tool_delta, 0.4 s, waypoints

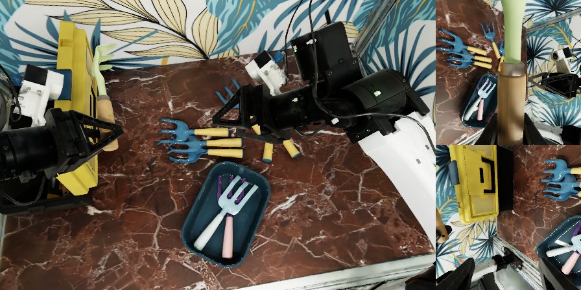R 25 443 230, -81 58 6, 58 81 9, 73. L -165 391 186, 64 59 49, 65 -76 6, 23. Camera 757, 0 92 40, 100 0 0

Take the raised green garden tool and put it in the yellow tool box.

R493532471480508495511 L527453467519507507477
